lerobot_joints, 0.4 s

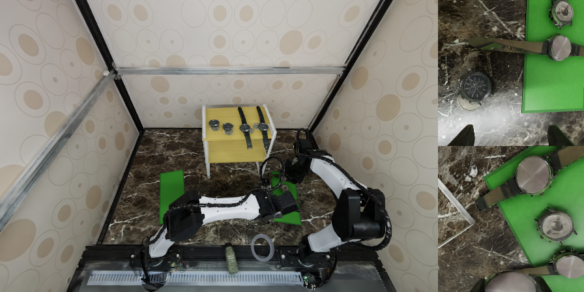R joints 2 89 65 -52 -10 39, 320 -266 114, 22 19 -96, -56 -78 -28, 39. L joints -77 120 99 -47 -20 -69, 170 -163 115, 40 -28 -87, -12 -96 25, 61. Camera -119 53 876, 64 0 -77, 0 -100 1
{"right_j1.pos": 2.3, "right_j2.pos": 88.6, "right_j3.pos": 65.1, "right_j4.pos": -52.1, "right_j5.pos": -10.1, "right_j6.pos": 38.9, "right_grip.pos": 41, "left_j1.pos": -76.9, "left_j2.pos": 119.6, "left_j3.pos": 99.3, "left_j4.pos": -46.8, "left_j5.pos": -19.6, "left_j6.pos": -68.6, "left_grip.pos": 65}

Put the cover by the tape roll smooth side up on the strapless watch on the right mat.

{"right_j1.pos": 1.9, "right_j2.pos": 100.2, "right_j3.pos": 73.8, "right_j4.pos": -63.2, "right_j5.pos": -0.1, "right_j6.pos": 29.7, "right_grip.pos": 37, "left_j1.pos": -76.2, "left_j2.pos": 137.1, "left_j3.pos": 123.9, "left_j4.pos": -75.2, "left_j5.pos": -20.4, "left_j6.pos": -76.3, "left_grip.pos": 66}
